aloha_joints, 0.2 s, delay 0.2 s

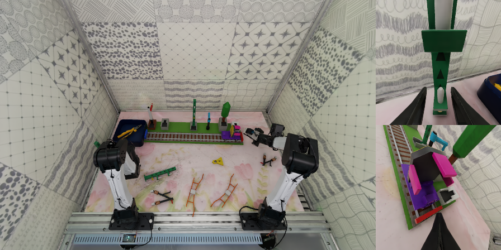R joints -19 115 63 5 -51 -77, 468 -324 72, 65 60 -46, 75 -42 51, 0. L joints 8 120 27 79 -66 -12, 311 504 69, 26 96 -12, 97 -26 0, 46. Camera -135 44 878, 64 0 -76, 0 -100 0
[0.136, 2.092, 0.473, 1.374, -1.148, -0.210, 0.50, -0.335, 2.013, 1.091, 0.092, -0.893, -1.338, 0.00]

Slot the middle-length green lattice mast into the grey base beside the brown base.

[0.143, 2.102, 0.471, 1.413, -1.122, -0.184, 0.50, -0.335, 2.013, 1.091, 0.092, -0.893, -1.338, 0.00]
